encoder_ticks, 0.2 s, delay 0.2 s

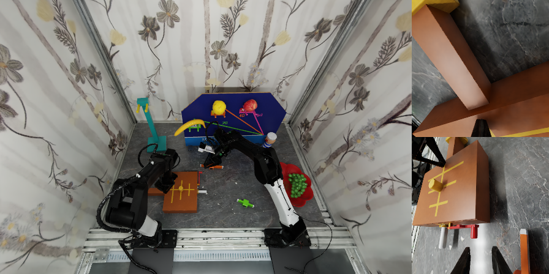R joints 31 143 121 -65 -52 -44, 348 67 76, -39 69 -61, 85 1 -53, 23. L joints -11 88 54 -63 -1 -73, 219 267 63, -10 7 -99, 86 -50 -12, 0. Camera -119 86 912, 63 -2 -78, -1 -100 1
2403,3671,3429,1303,1458,1542,23,1917,3052,2666,1336,2033,1219,0

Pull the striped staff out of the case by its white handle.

2407,3674,3439,1247,1468,1533,22,1920,3095,2624,1402,2027,1219,0
